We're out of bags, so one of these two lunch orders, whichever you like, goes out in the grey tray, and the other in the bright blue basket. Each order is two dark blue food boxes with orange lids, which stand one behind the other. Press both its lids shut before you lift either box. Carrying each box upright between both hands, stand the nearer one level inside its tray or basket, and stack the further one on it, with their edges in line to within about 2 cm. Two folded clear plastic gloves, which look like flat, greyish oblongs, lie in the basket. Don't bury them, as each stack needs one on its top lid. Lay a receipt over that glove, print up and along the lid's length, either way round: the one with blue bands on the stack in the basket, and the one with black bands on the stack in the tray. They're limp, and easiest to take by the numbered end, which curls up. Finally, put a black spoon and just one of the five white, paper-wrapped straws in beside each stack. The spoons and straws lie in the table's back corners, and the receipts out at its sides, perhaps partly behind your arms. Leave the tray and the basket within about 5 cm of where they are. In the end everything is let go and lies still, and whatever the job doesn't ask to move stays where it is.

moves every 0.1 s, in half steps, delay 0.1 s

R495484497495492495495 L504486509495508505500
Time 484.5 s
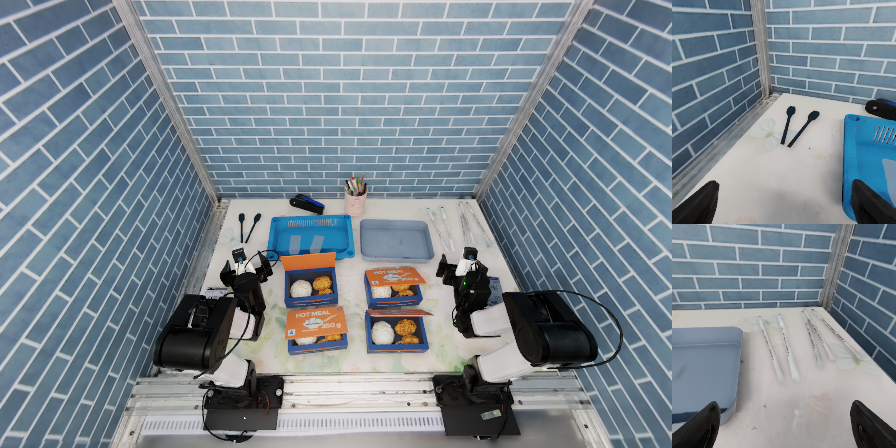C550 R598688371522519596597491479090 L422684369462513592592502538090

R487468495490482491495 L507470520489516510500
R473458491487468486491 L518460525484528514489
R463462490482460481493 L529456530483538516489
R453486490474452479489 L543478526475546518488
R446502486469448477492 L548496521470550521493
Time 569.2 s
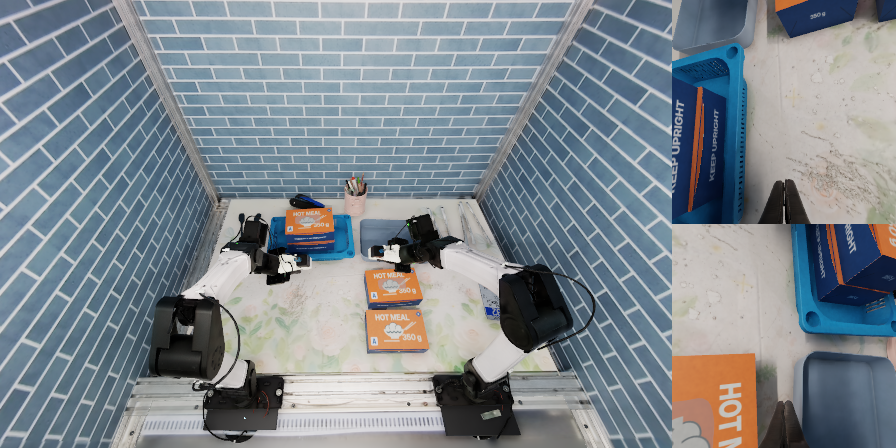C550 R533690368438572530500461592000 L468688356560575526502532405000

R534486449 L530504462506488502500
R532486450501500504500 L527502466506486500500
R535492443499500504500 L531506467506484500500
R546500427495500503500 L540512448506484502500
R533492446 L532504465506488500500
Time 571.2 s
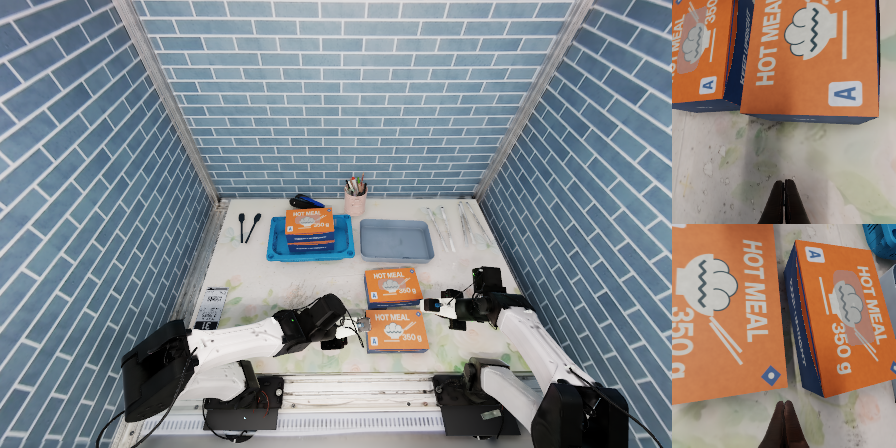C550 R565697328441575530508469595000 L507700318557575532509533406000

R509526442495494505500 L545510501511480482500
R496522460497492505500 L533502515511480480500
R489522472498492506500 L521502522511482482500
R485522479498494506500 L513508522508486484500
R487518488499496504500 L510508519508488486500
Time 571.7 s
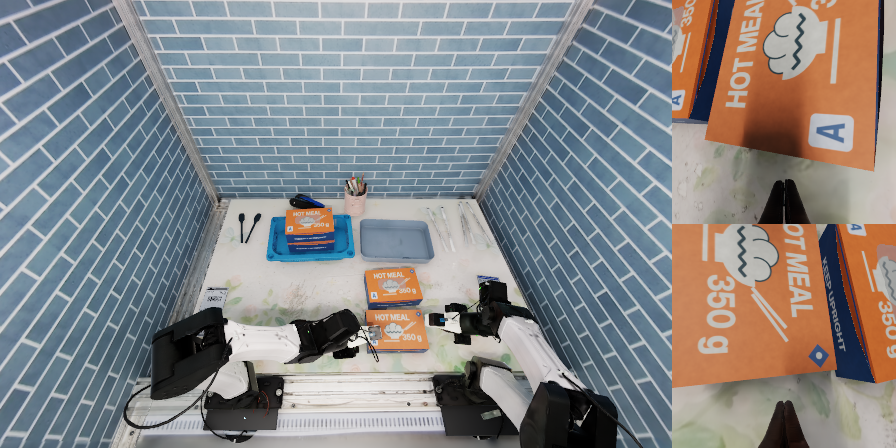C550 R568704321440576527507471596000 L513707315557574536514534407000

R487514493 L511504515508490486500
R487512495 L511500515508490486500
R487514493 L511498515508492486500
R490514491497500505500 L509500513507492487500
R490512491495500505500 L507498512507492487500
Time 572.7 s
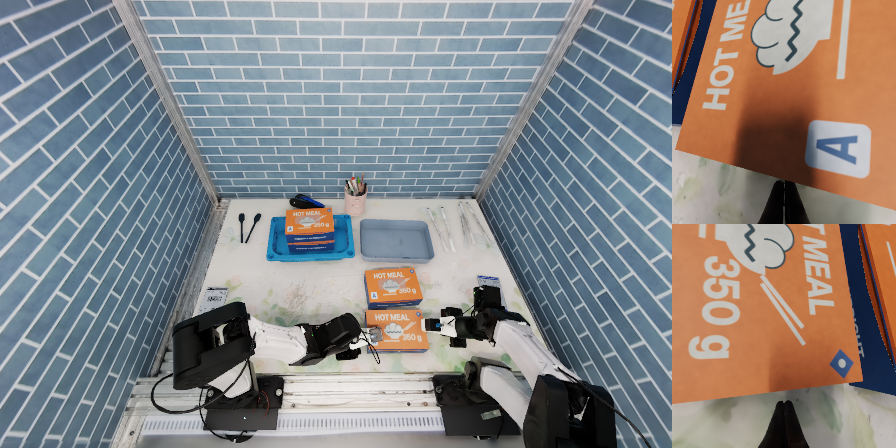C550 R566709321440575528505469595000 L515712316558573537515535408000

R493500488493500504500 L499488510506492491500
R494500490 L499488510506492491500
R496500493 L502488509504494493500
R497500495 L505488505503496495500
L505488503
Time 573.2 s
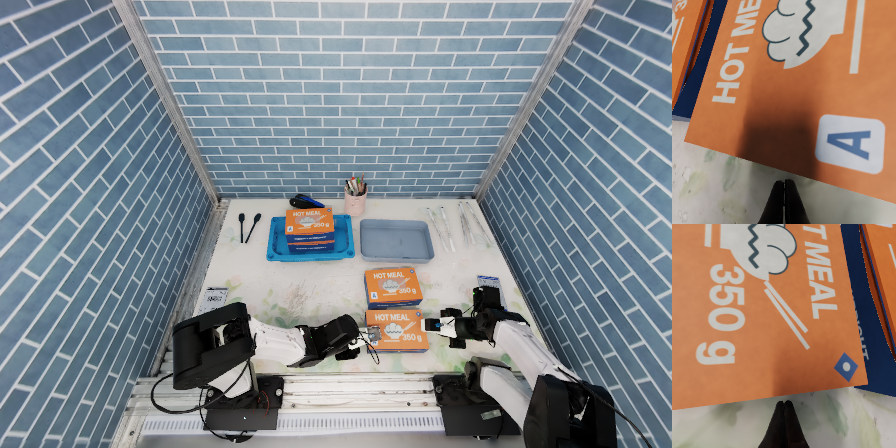C550 R566709320439575526506471596000 L514712317558570541519537409000

L504492501
L502494501
L502496501
hold
hold
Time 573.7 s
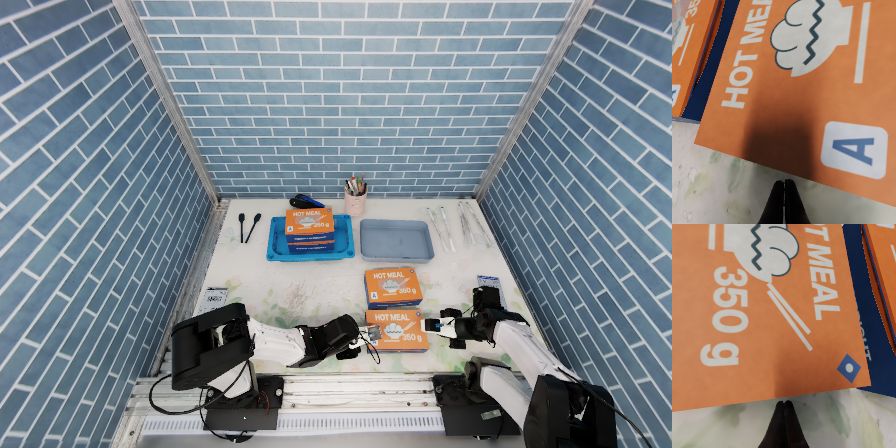C550 R565709319439575526506472596000 L515711318559569542521537409000

hold
R495498497502496501500 L508492500501502498500
R488498491502492501500 L514486502501502496500
R485500488500488500500 L519480505502502494500
R485500488500488500500 L523476506502502492500
R488502491500490500500 L525476507502502492500
R491500494500492500500 L521478506502502492500
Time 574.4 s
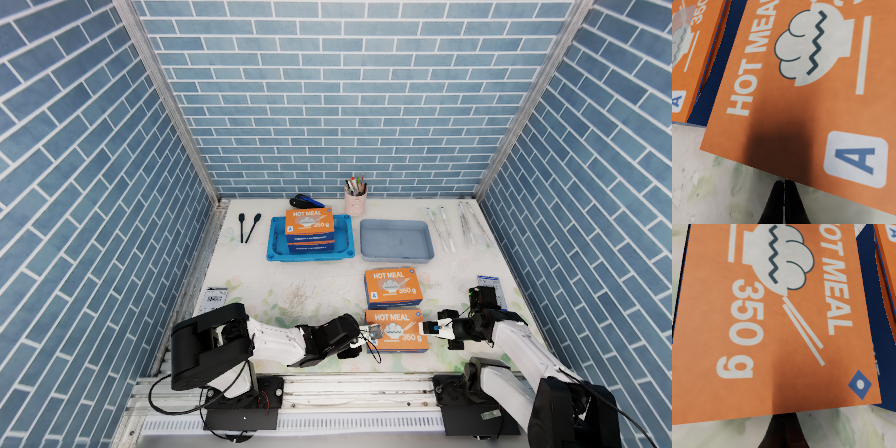C550 R563709318437575522500472596000 L516710318560568542521537410000

R493498496501496502500 L525476500501504490500
R496494501501500504500 L530474495501506488500
R496492501 L530470495501506488500
R494488500 L532464498502506486500
R494486500 L532462498501506488500
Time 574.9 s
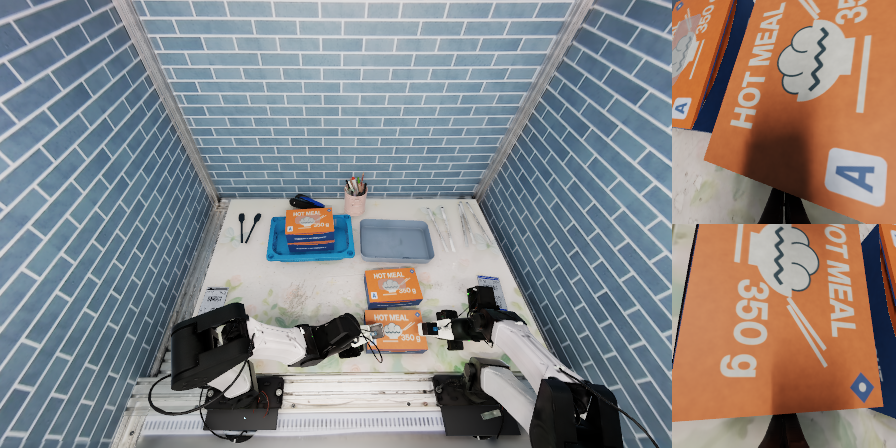C550 R562709317437575521499472596000 L517709318561567542521537410000

R494482500 L530460497501506488500
R496482501 L529462499501506488500
R495482503 L529462499501506488500
R495484505 L532466498501506488500
R497484505503498505500 L531468500501506488500
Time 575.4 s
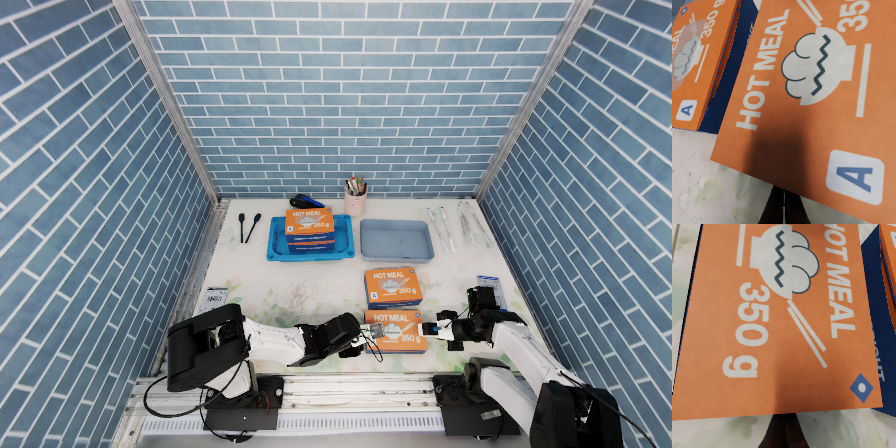C550 R562708317437575520500473596000 L517707318561567542521537410000

R496484507505498505500 L529468499501506488500
R496484507505498505500 L530468497501506488500
R496486507505498503500 L529470499501506488500
R496486507505498503500 L527470499501504488500
R496488507505498503500 L525474498501504488500
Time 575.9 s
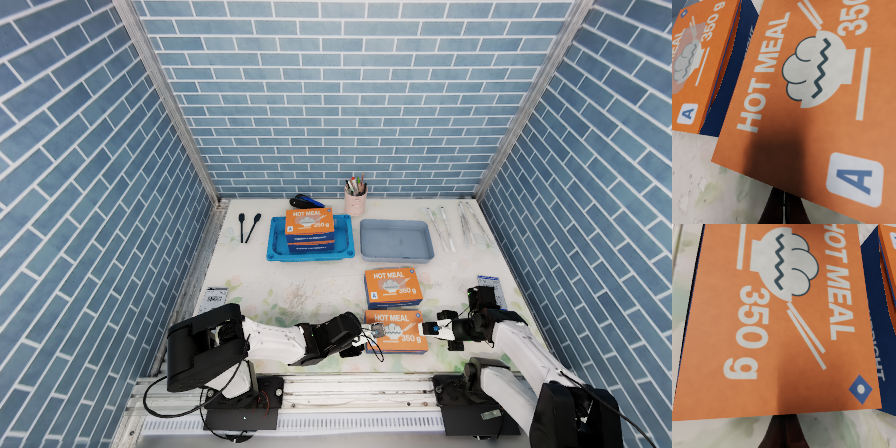C550 R562708317437575520500474597000 L518707318561567542521537410000

R496490507505498503500 L521476499501504490500
R493490502505498505500 L523472498501504488500
R491488502502498507500 L525466498502504486500
R490480499502498507500 L525458498502504486500
R490472497502498507500 L525450498502504486500
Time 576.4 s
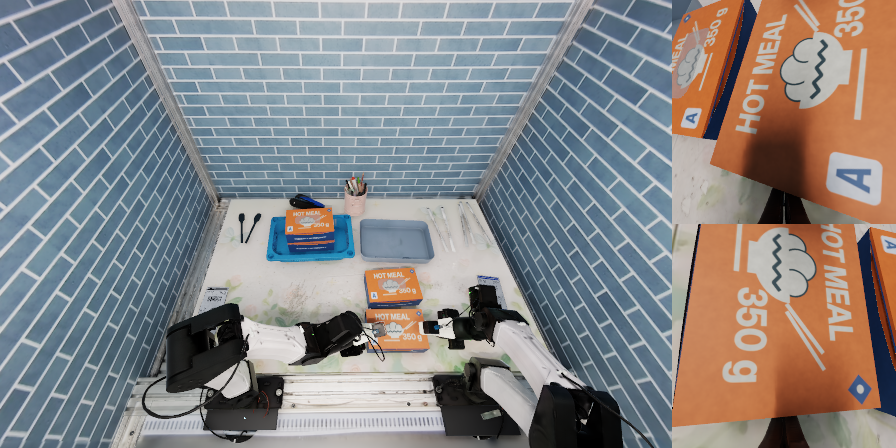C550 R563707318437574521500472596000 L518706318562567542521537410000

R488466497500498506500 L525444498502504486500
R489464495500498508500 L523444498502504486500
R489476493496498507500 L523454498501504488500
R488486489496496507500 L523466498501504488500
R488494489496496507500 L523474498501504488500
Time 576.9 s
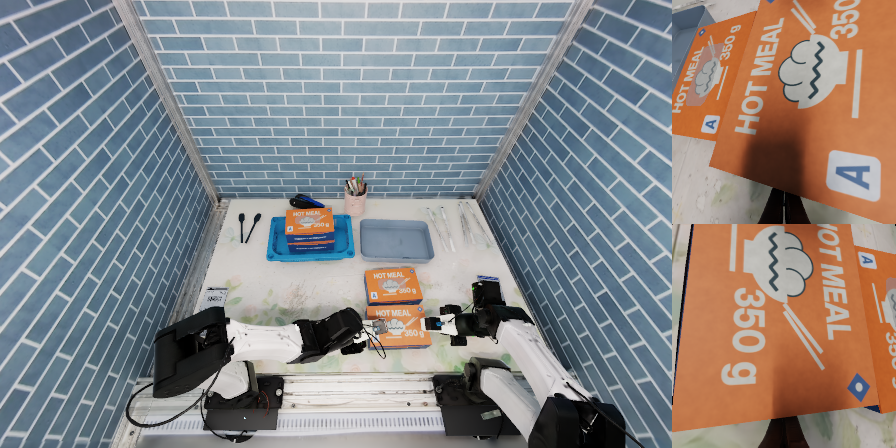C550 R563702319437574523500470595000 L518700318562566542522537410000

R488496489496496507500 L524476496501504488500
R488494491496498507500 L523474498501504488500
R488494491496498507500 L523474498501504488500
R487494493496498507500 L525474498501504488500
R489494493498498508500 L523474498501504488500
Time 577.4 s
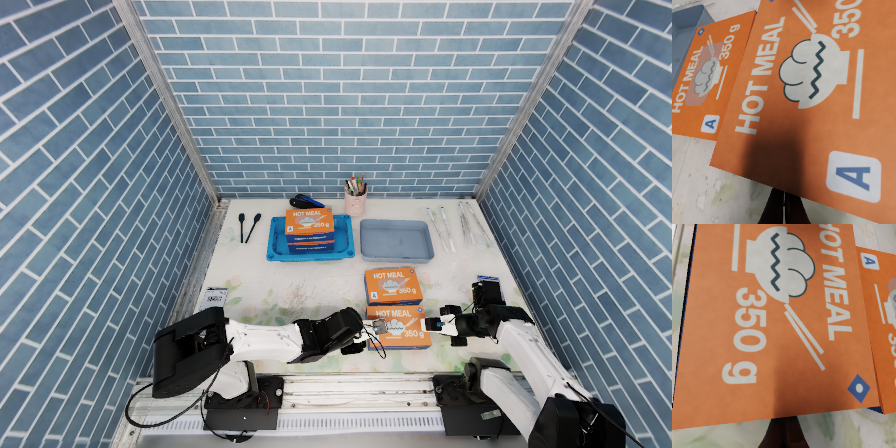C550 R563702318437574523500471596000 L518700318562566542521537410000

R489494493498498508500 L525474498502504486500
R490476483490498506500 L514468493500504494500
R491456471484498504500 L503460490498506501500
R491434477486498505500 L504436491498506501500
R492424481491498504500 L506424491498506499500
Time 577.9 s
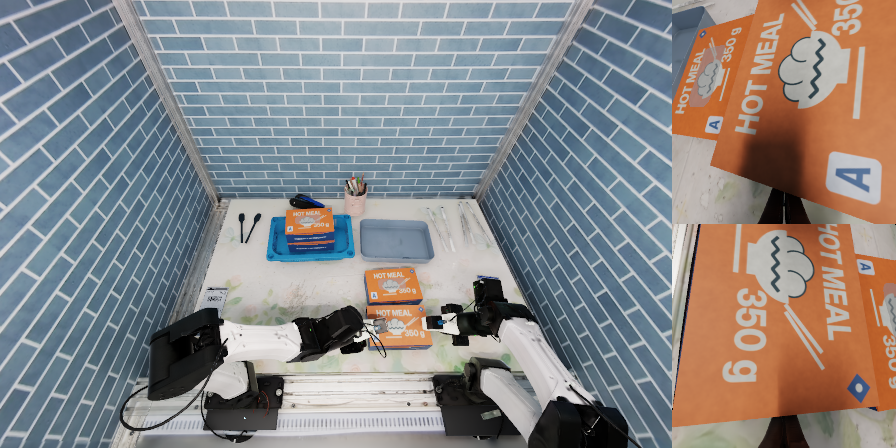C550 R563697318437575521500473596000 L518697318562567541521537409000

R495428505495498503500 L513420505499508496500
R498432524498500501500 L519420522500508494500
R501456550500500500500 L530438545501508490500
R504478565501500498500 L540458560504506486500
R503498567 L544478561504508486500
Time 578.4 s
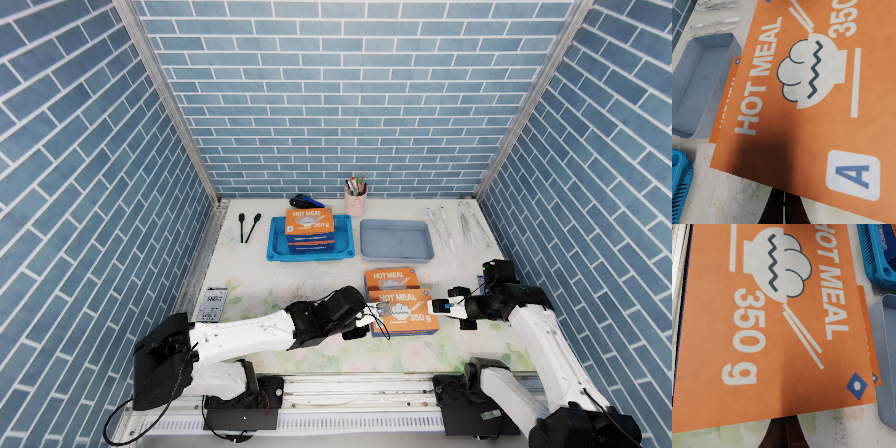C550 R564683324438575524500469595000 L519682323563565542522536410000

R504500573501500498500 L544494567503506490500
R502498581 L544492576503506488500
R498494570 L542486562505506487500
R496496571502502501500 L541488566505506489500
R495498573 L540492568503506490500
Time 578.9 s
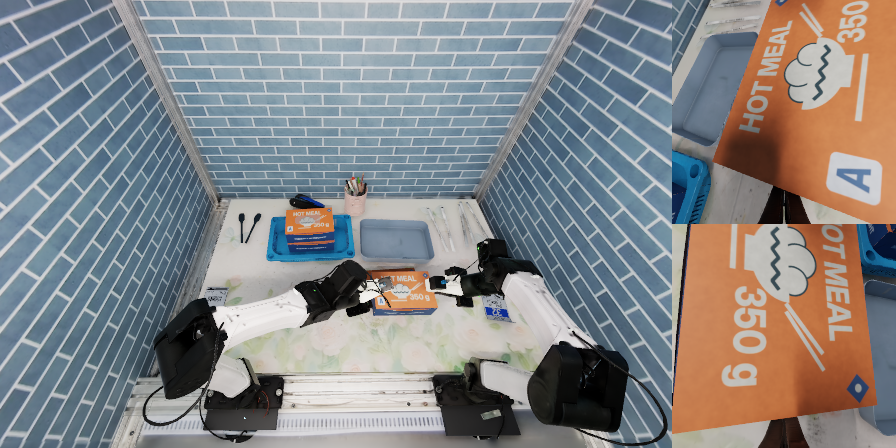C550 R567684339440577523500471596000 L522682339562565544526536410000

R494500563 L538494560503506490500
R493500566 L538498561501506490500
R492500570498500501500 L539502564500506492500
R491500560 L538504553500506494500
R489500565 L535512557497506495500
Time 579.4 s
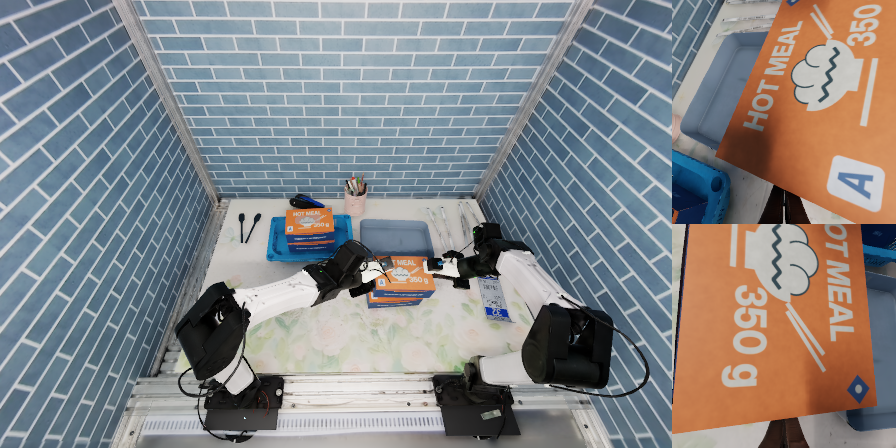C550 R569684354442578524501471596000 L524681355560565547531536412000

R489502567496498501500 L532520554492508498500
R487502557 L530522543492508498500
R484504560495498503500 L530528545490508499500
R484504562493498502500 L530534545487508503500
R483504551493498502500 L528534534489508503500
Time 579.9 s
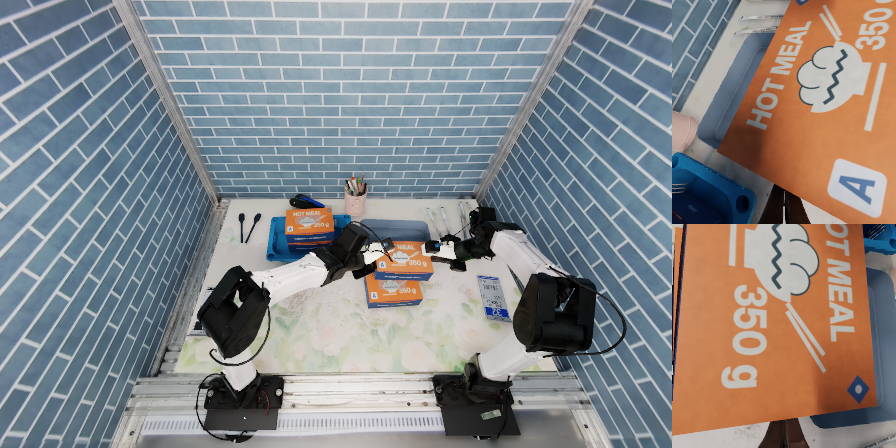C550 R571684366443578524502471596000 L526681367559564549535535413000

R482506555493498502500 L529536541487508501500
R480506555491498502500 L529540539487508501500
R479506548491498502500 L529538532487510501500
R477508556491496502500 L530544537487508501500
R475508557489496501500 L532548537485508502500
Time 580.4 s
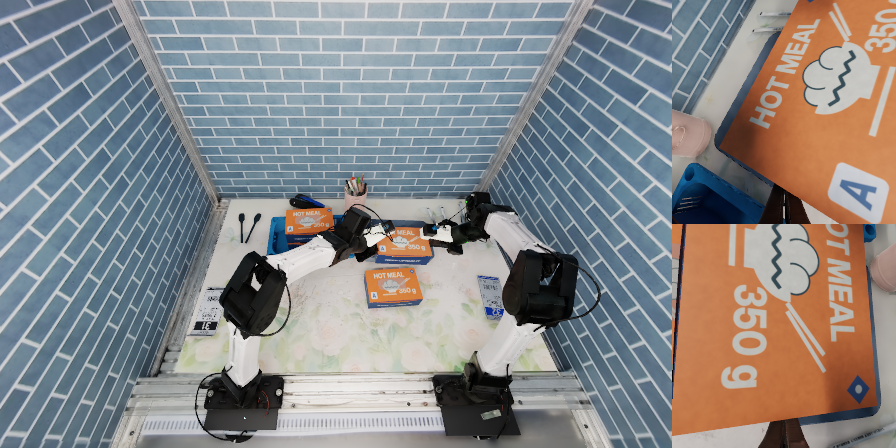C550 R573684380444579524503472596000 L528681382557565551539534414000

R475508547491496502500 L532548527485510502500
R472510551491496502500 L533552531485510502500
R470510552489496501500 L535556532483510504500
R471508548491496502500 L535554524485510502500
R468514552495496503500 L537554526485510500500
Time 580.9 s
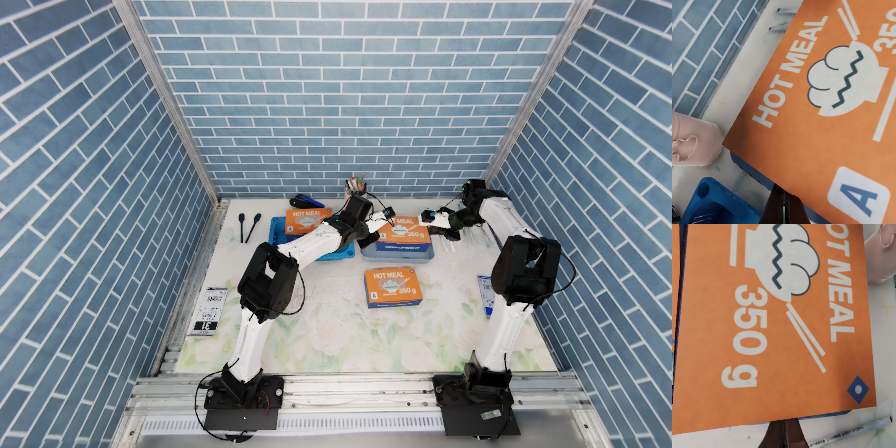C550 R575684394445580524503473596000 L530682396554565553542533416000

R466518553495496503500 L540556523486510498500
R465518555 L544552522488510499500
R464544544499496504500 L545566516493512494500
R460568527497496503500 L547580502496514493500
R457562514497496503500 L546574489496516493500
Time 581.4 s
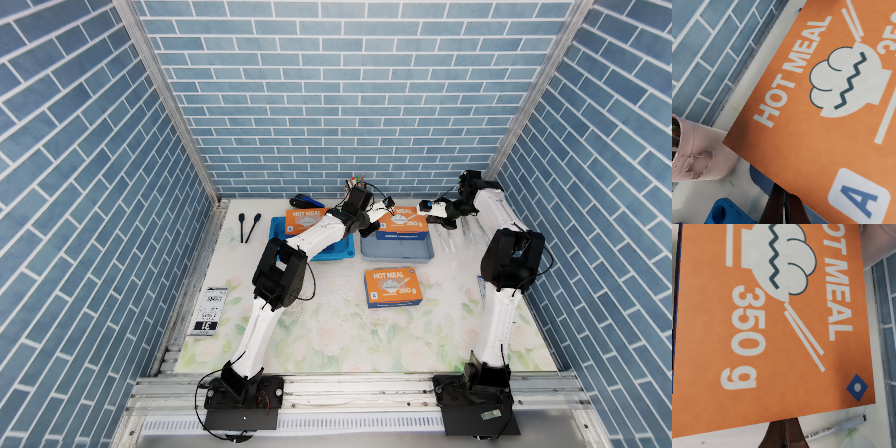C550 R577686406446580527503470595000 L532685407553564555546534418000

R457566507497494503500 L544580482496516493500
R456564501497494503500 L540582473495516495500
R455562499497494503500 L540588467493516494500
R455548499497494503500 L538582464493516496500
R455544497495494505500 L537584462490516497500
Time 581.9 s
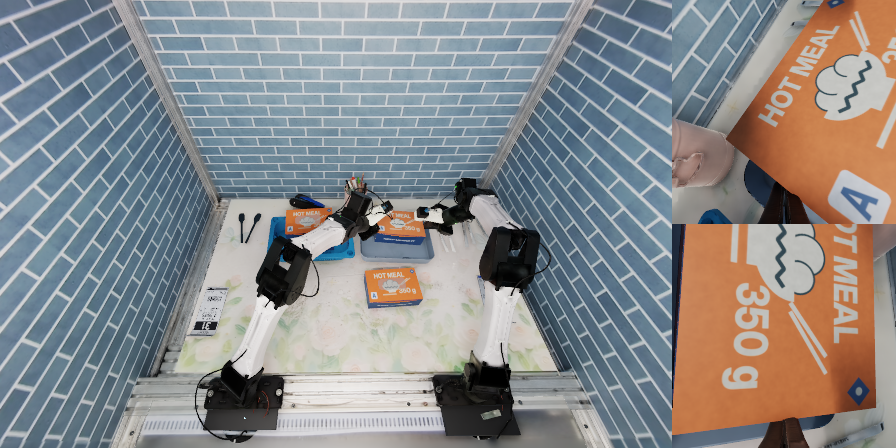C550 R577695407446580526504471596000 L532691409554562557547535419000

R454540494495494505500 L535582460488516499500
R455542490493494504500 L534584457485516500500
R454544488493494504500 L532586457485516500500
R454542488493494504500 L530588454485516500500
R454540488492494506500 L530588454485516502500
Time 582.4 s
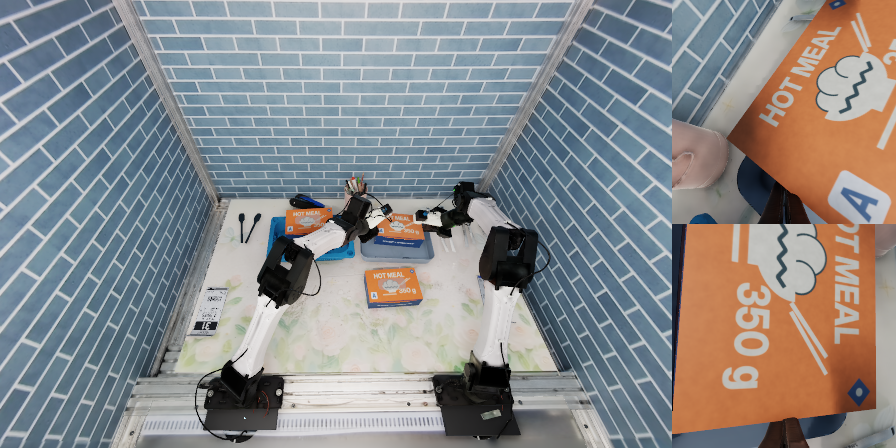C550 R577698406447580526504471596000 L532694410554562557547535419000

R454538488492494506500 L530586454485516502500
R455536488493494504500 L530584454485516502500
R455532490493494504500 L530580454485516502500
R455528490493494504500 L530576454485516500500
R454526492495494505500 L530572454485516500500
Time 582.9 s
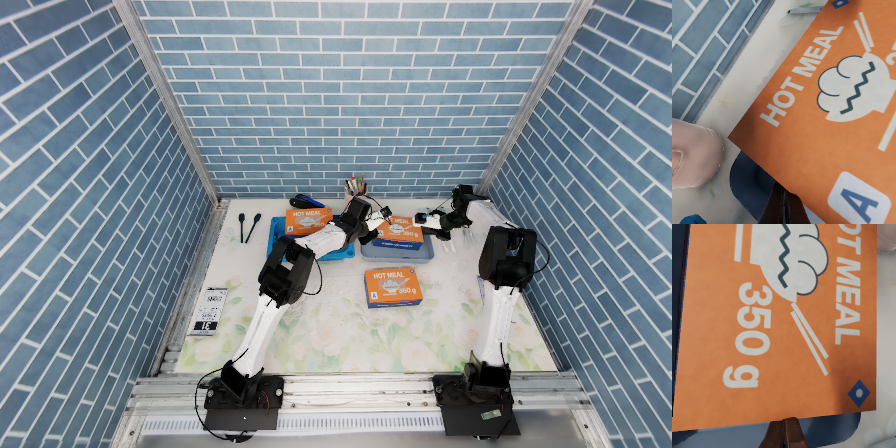C550 R577701406446581525504473596000 L532697409554562557546534418000

R454524492495494505500 L530570454485516500500
R454522492495494505500 L530570454485516500500
R454522492495494505500 L530570454485516500500
R455522490495494505500 L530570454485516500500
R455522490495494505500 L530570454485516500500
R453530498495494505500 L529584454485518500500
R451536504497494505500 L528598456487518501500
R451546506495494503500 L526610457485518502500
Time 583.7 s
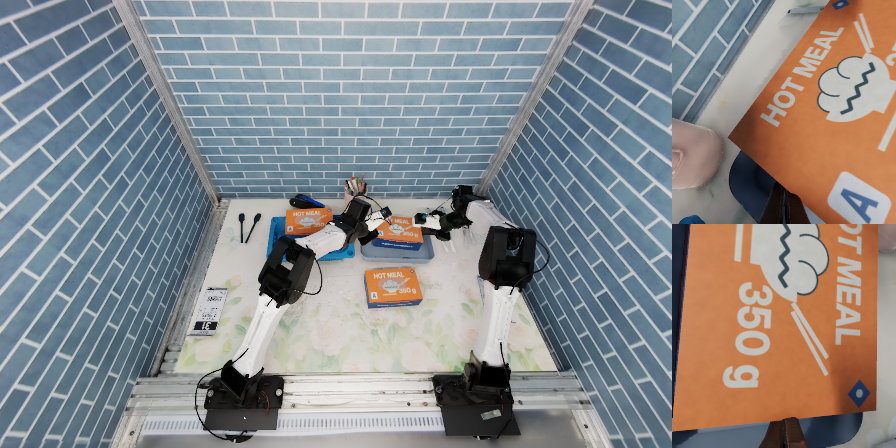C550 R577702406446581525504473596000 L532698410554562557547535419000

R449550505495494503500 L523614458483518502500
R450546503497494503500 L522610456483518504500
R452540500497494503500 L523602452483518502500
R456542495497494503500 L526596447483518502500
R457550489493494504500 L525598444483518504500
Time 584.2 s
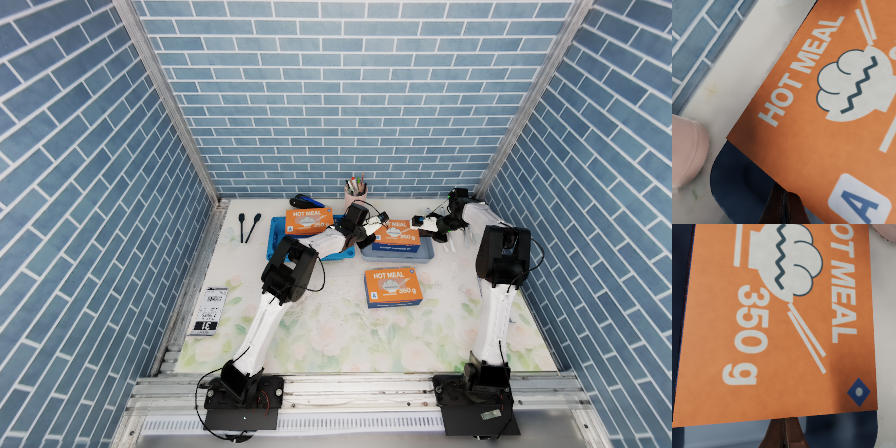C550 R576706407447581524504473596000 L531705411553563557547534418000

R456548486491494504500 L525598443482518506500
R456546485491494504500 L524598440480518505500
R479548486489498501500 L499602450479510511500
R499548487488502497500 L475604462475504516500
R521548489489504493500 L452608471473496524500
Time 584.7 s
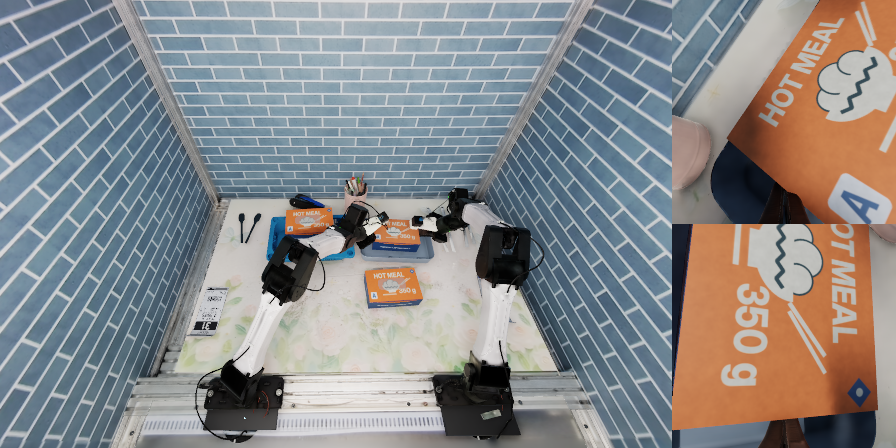C550 R576707408447581526504472596000 L531705411554562557547534419000

R541550492488508491500 L428612481470490529500
R543538493488508491500 L428596481472490528500
R539522494490506491500 L433580480473492524500
R538494496494504492500 L437550481478494521500
R534472496495502495500 L440516484481494518500
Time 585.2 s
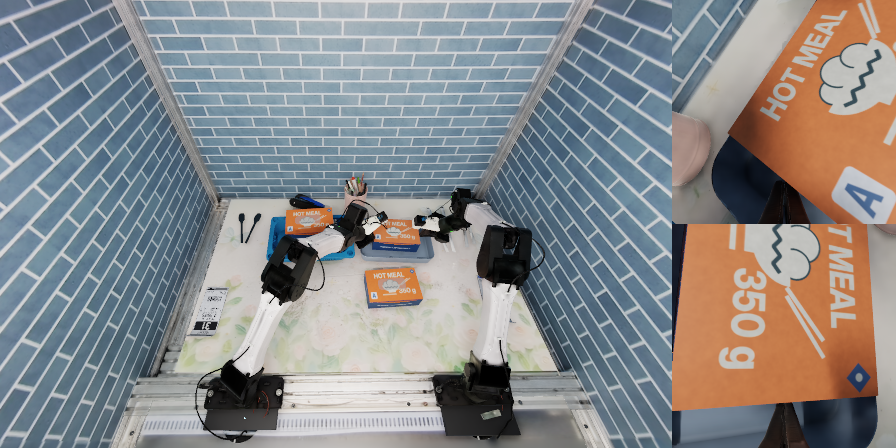C550 R579706408446581525505473596000 L530706411553564556547533418000

R528460495497500495500 L450482487486496515500
R525454492497500497500 L459450491491496510500
R518462488497500497500 L467444493494498507500
R516466488497500497500 L468458490494498507500
R515482489 L462506486488496513500
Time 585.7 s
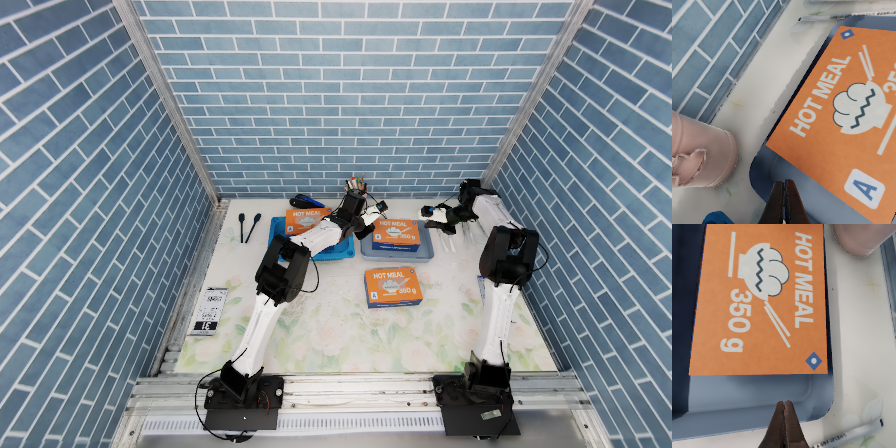C550 R580695409443578527505471596000 L530691413556559558547535419000

R517494492498502493500 L457546483481494518500
R519504492496502491500 L455568482478494519500
R520508495496504491500 L455572482478494521500
R520508495497504489500 L456570485478494519500
R521508497499504489500 L456570485480494520500
